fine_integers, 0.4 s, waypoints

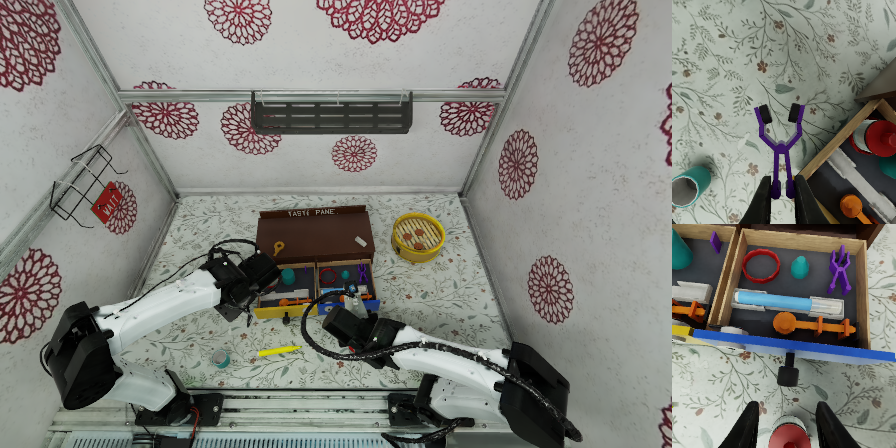R 195 -120 102, 63 13 -76, 20 -98 0, 39. L 234 187 131, 34 32 -88, 77 -63 7, 16. Camera -139 -87 894, 64 1 -77, 0 -100 -1
19489,-11986,10154,-28731,-2899,-10546,3871,23406,18698,13055,-26283,-12713,-6935,1649

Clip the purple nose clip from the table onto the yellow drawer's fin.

19504,-12004,10157,-28732,-2895,-10549,3956,26144,12887,16295,-28063,-8361,-6964,1532
